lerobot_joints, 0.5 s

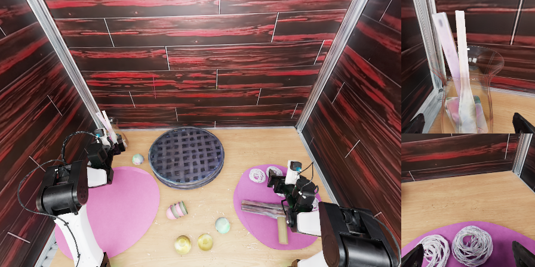R joints -11 89 17 57 -9 4, 377 -344 100, 96 -2 -26, -4 -99 -9, 94. L joints 14 120 59 56 0 0, 544 440 136, 97 23 -9, 23 -97 0, 93. Camera -75 -27 796, 70 3 -71, 2 -100 -3
{"right_j1.pos": -10.7, "right_j2.pos": 89.3, "right_j3.pos": 17.1, "right_j4.pos": 56.9, "right_j5.pos": -9.1, "right_j6.pos": 3.8, "right_grip.pos": 100, "left_j1.pos": 14.3, "left_j2.pos": 119.9, "left_j3.pos": 58.6, "left_j4.pos": 55.9, "left_j5.pos": 0.2, "left_j6.pos": 0.2, "left_grip.pos": 99}

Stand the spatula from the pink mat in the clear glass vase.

{"right_j1.pos": -10.7, "right_j2.pos": 89.3, "right_j3.pos": 17.1, "right_j4.pos": 56.9, "right_j5.pos": -9.1, "right_j6.pos": 3.8, "right_grip.pos": 100, "left_j1.pos": 14.5, "left_j2.pos": 126.2, "left_j3.pos": 68.6, "left_j4.pos": 52.2, "left_j5.pos": 0.2, "left_j6.pos": 0.0, "left_grip.pos": 100}
